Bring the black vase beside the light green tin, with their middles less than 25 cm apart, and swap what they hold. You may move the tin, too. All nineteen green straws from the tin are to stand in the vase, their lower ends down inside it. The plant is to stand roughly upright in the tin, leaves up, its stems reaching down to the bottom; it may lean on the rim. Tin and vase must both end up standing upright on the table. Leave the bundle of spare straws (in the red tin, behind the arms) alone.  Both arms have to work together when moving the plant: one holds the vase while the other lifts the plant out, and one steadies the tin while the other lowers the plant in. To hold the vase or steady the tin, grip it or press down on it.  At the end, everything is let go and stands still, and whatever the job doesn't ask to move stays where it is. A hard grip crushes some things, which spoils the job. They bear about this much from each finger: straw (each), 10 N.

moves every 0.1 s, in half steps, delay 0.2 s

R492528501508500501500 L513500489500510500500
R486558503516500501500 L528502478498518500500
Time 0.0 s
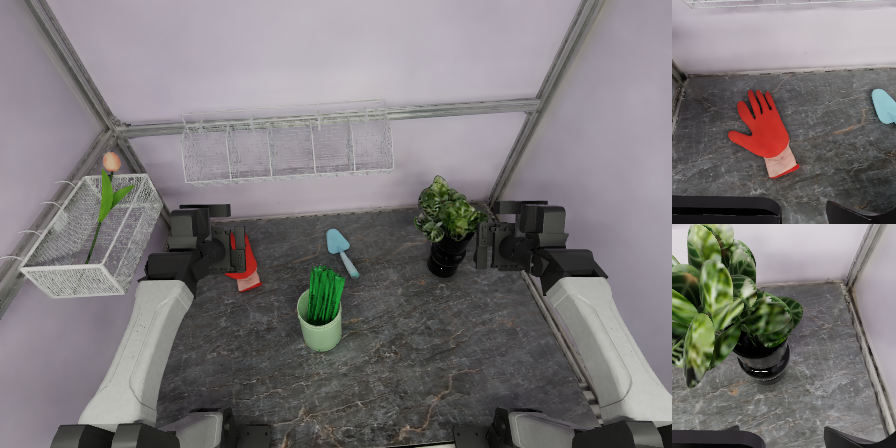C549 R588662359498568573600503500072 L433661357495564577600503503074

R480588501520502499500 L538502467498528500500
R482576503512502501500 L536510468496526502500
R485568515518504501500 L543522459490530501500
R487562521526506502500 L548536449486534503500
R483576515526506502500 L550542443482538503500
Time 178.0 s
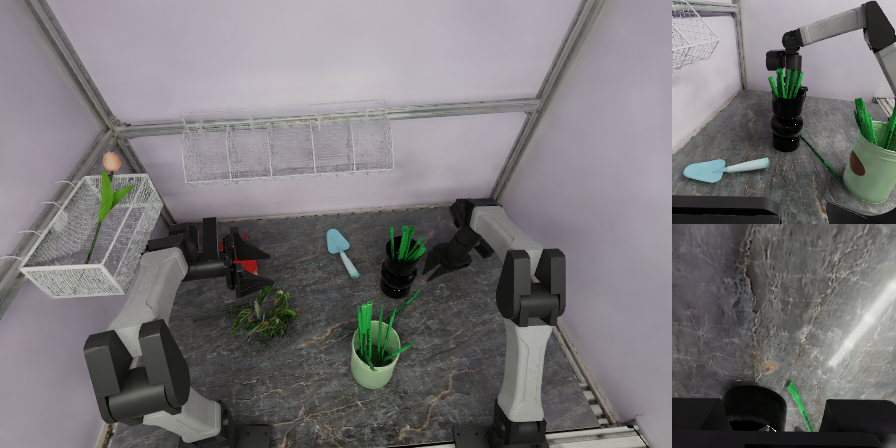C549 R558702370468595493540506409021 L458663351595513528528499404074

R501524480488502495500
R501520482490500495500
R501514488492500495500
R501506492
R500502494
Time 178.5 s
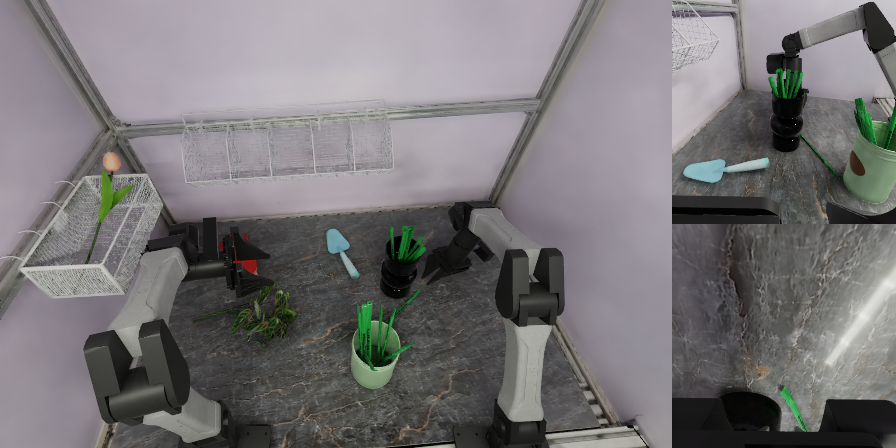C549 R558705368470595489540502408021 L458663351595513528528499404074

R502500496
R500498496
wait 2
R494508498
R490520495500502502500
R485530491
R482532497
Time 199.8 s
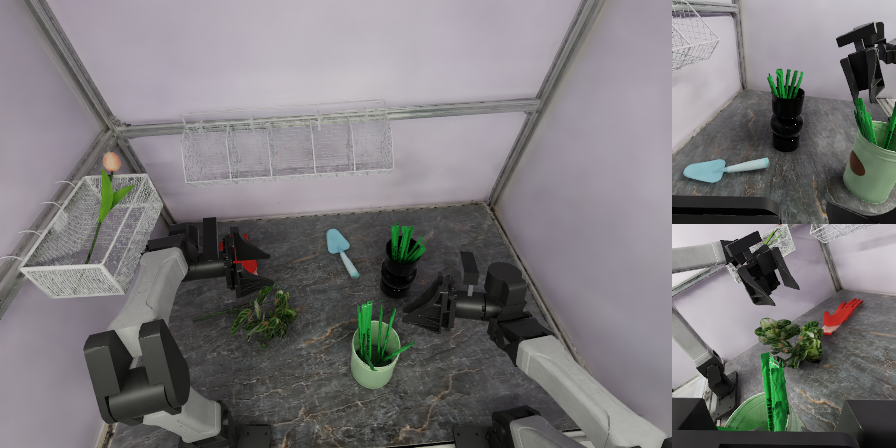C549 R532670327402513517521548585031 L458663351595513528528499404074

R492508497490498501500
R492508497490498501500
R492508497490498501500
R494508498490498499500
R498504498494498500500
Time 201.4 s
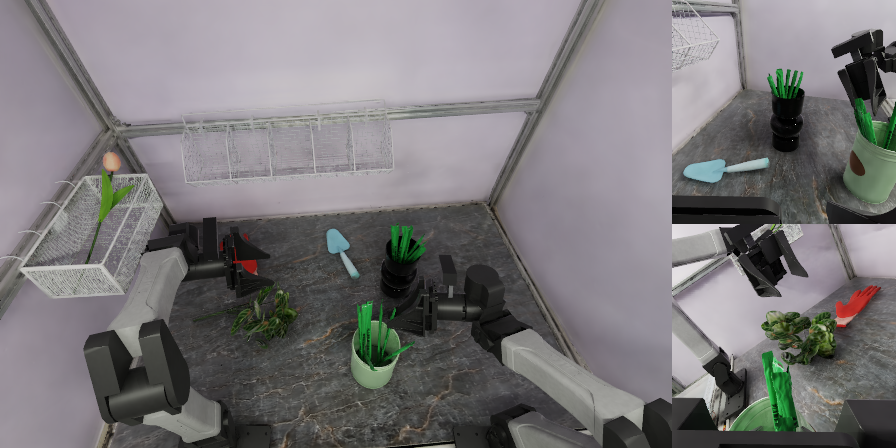C549 R523673325402514511516554583031 L458663351595513528528499404074

R487496521508508501500
R483496519506508500500
R481494519506506500500
R481492519508506503500
R485488521508506503500
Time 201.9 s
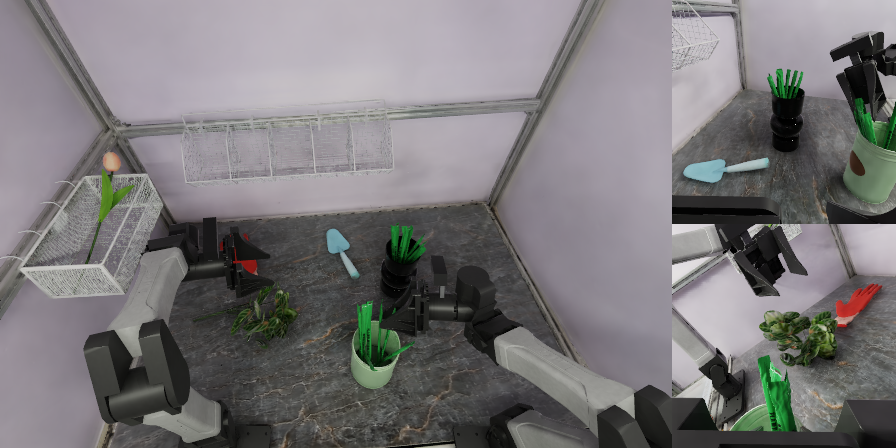C549 R519675326402514511517554582031 L458663351595513528528499404074

R489484519510506503500
R495484520510506503500
R497482518510506503500
R497482518510506503500
R497484518508506503500
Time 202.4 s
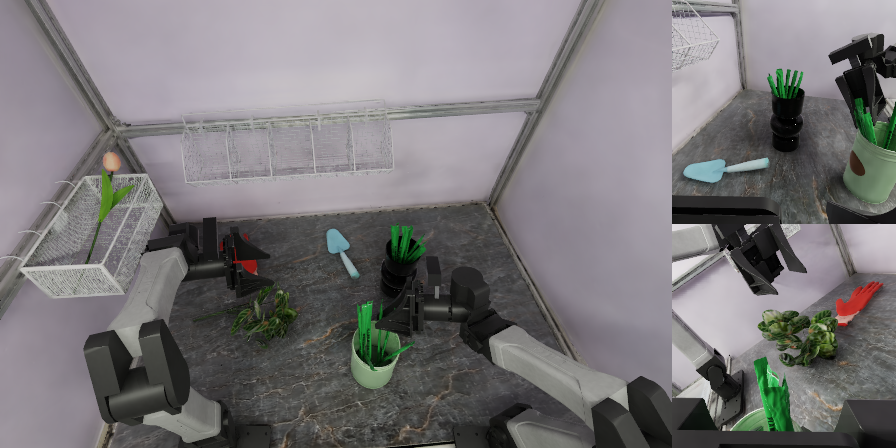C549 R518676326402515511518554582031 L458663351595513528528499404074

R497484514508504503500
R497486510506504502500
R497490508
R498494504
hold
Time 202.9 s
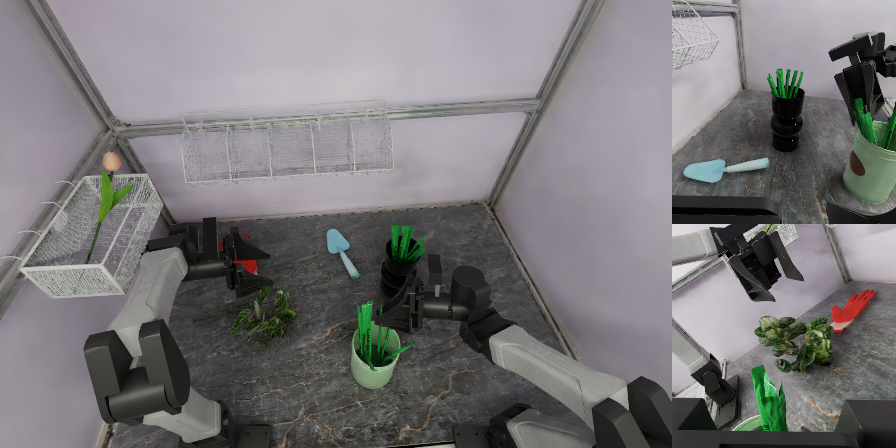C549 R517674328402513515519552583031 L458663351595513528528499404074

hold
hold
R500500498500498500477
R500500498500498500477
R500502498500498500488
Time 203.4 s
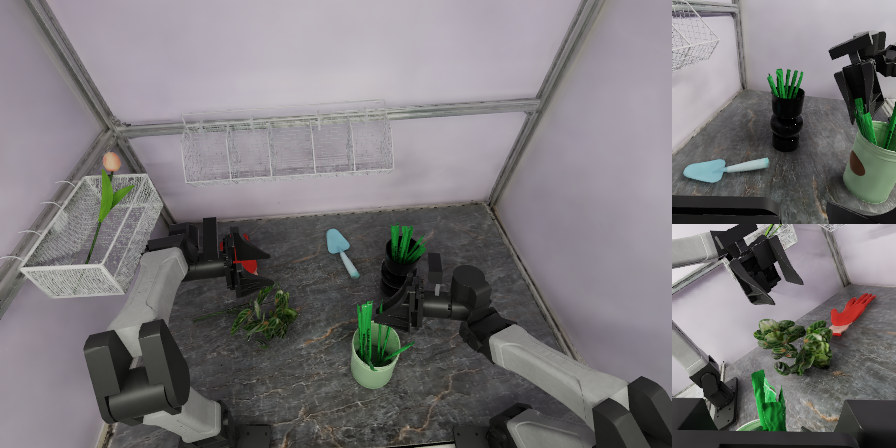C549 R517674328402513515520551583021 L458663351595513528528499404074

hold
hold
hold
hold
hold
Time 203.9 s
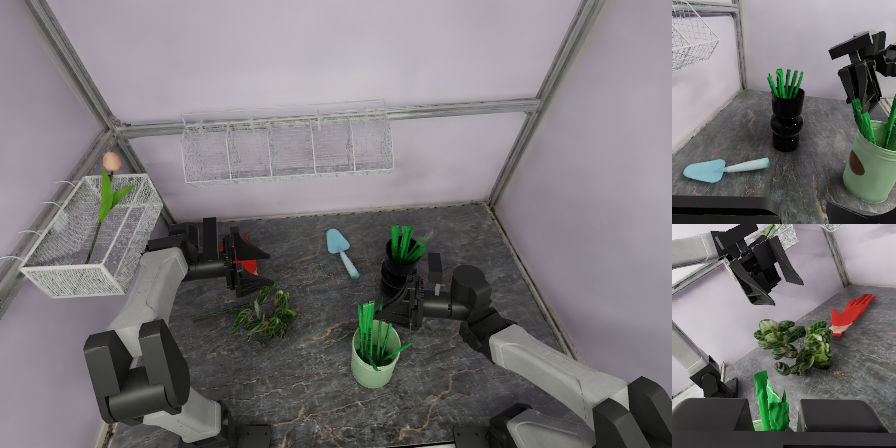C549 R517674329402513515520552583006 L458663351595513528528499404074

hold
R500500500500500500508
R500500500500500500508
R500500500500500500496
R500500500500500500492
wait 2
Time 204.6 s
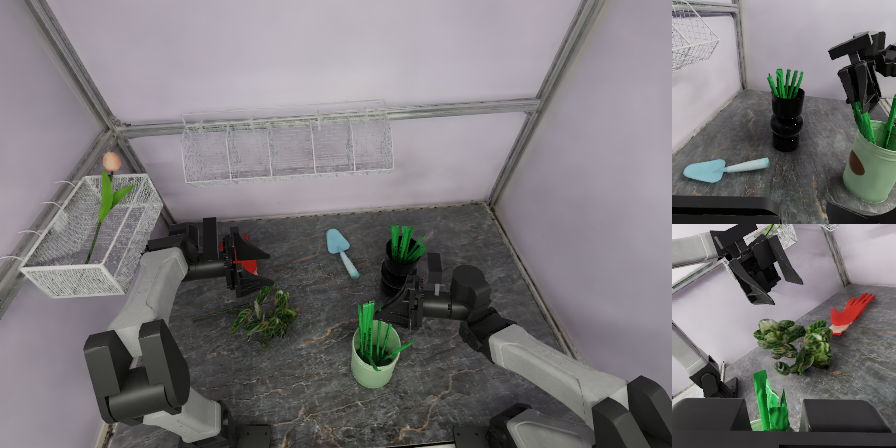C549 R517674329402513515519552583005 L458663351595513528528499404074

hold
hold
R502482506
R505466512
R509444519
R513434519
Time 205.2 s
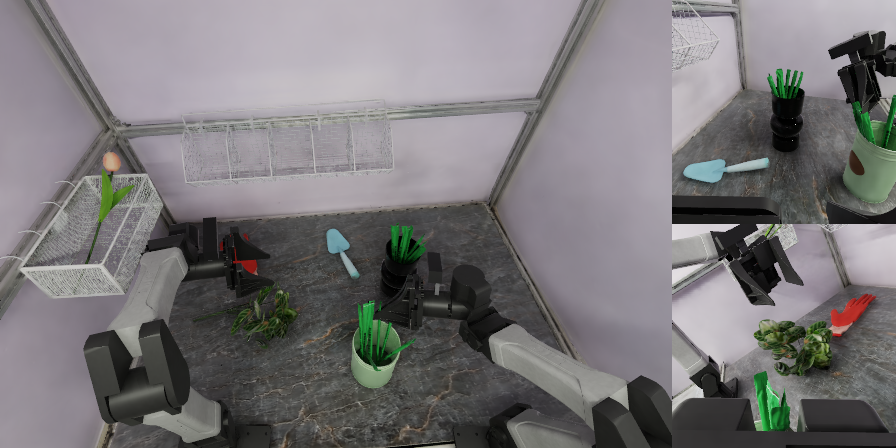C549 R517672329402512515519551584005 L458663351595513528528499404074

R517432517494498496500
R519430515492498495500
R516460503490498495500
R513492493488498495500
R509520485484496493500
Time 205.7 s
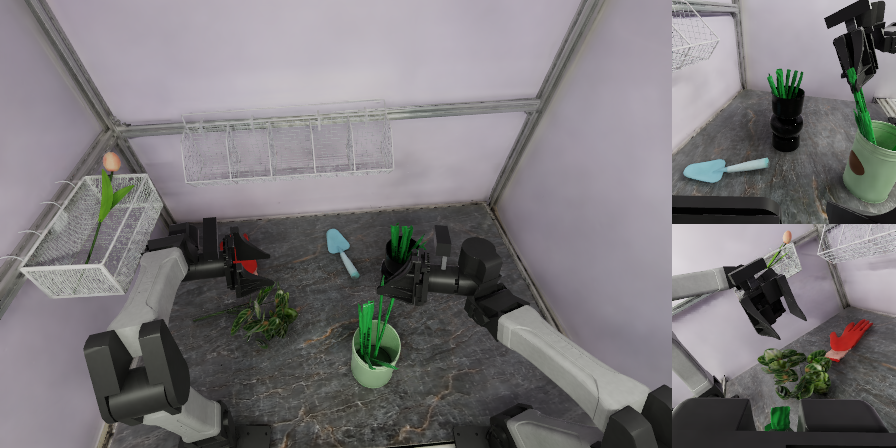C549 R518654336402509517519547586005 L458663351595513528528499404074

R509522487486498493500
R509516491490498495500
R507510492494498498500
R506506494
R504504496
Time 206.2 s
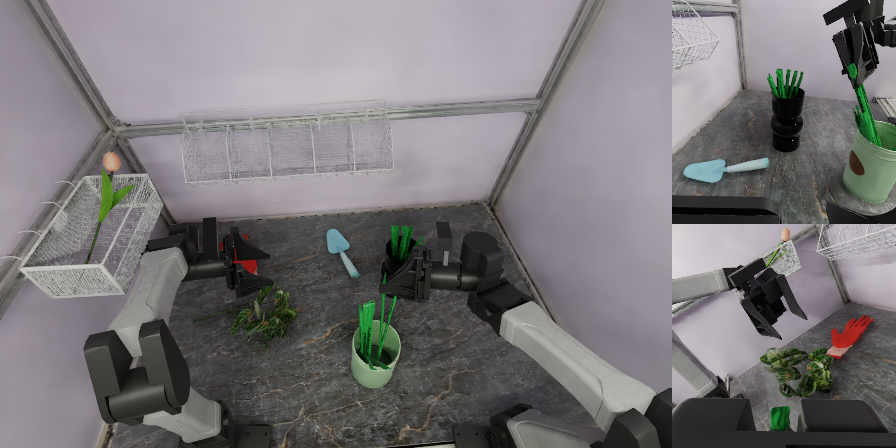C549 R518655335402512515519551584005 L458663351595513528528499404074

R502502496
hold
hold
hold
R505464512502500498500
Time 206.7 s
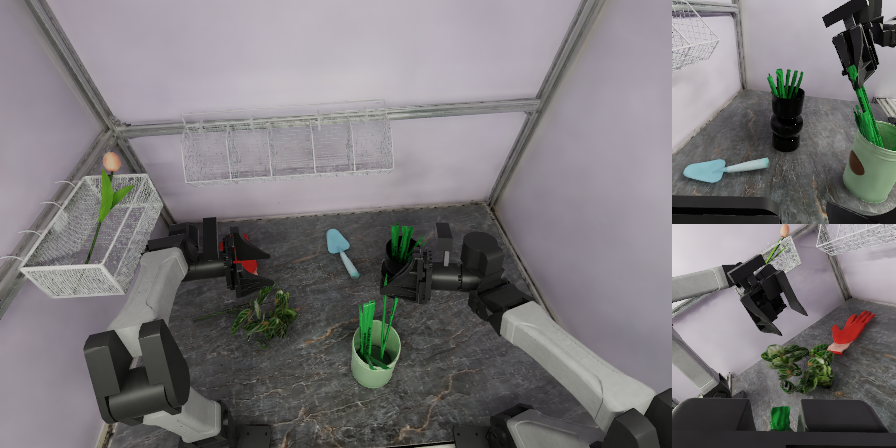C549 R519656335402513514519552583005 L458663351595513528528499404074

R510428525504502498500
R510392535510502497500
R508384537512502495500
R502396530513502489500
R498408526511504485500
R494416530515506481500
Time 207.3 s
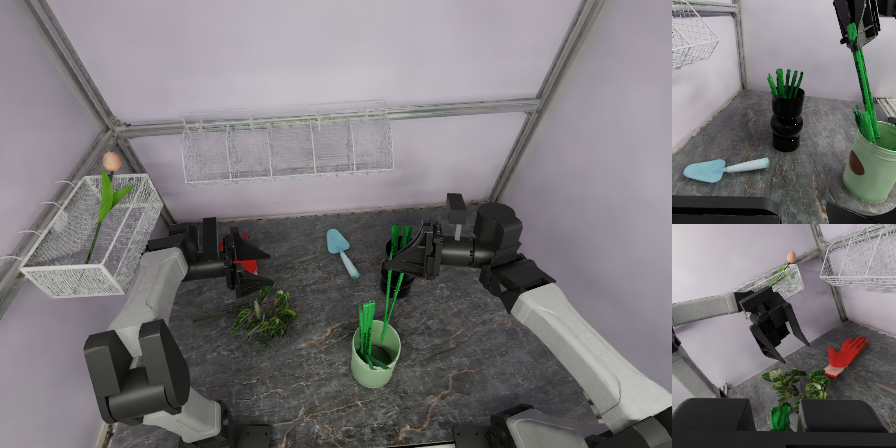C549 R520634341402511517520542589005 L458663351595513528528499404074

R490422535519510479500
R483444551524512478500
R474466562526512476500
R476496563520512477500
R480514557513512479500
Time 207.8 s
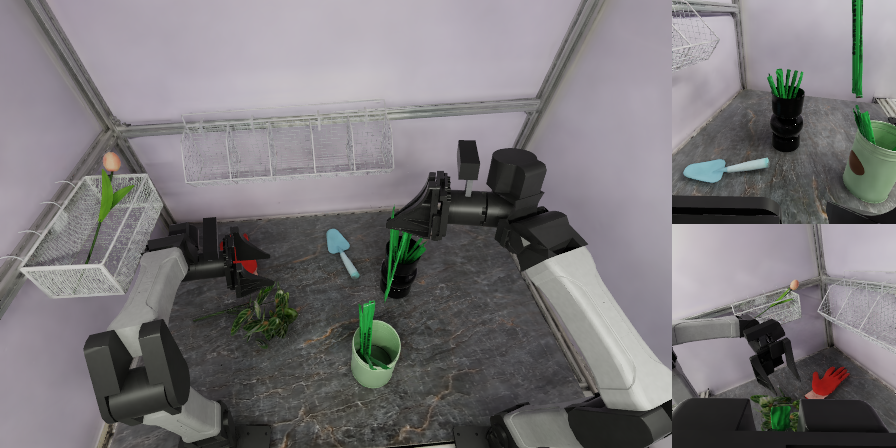C549 R518611347403514521524521595005 L458663351595513528528499404074

R487522545509512483500
R489514537509510487500
R490508531511508491500
R488502529511506493500
R486502527509506493500
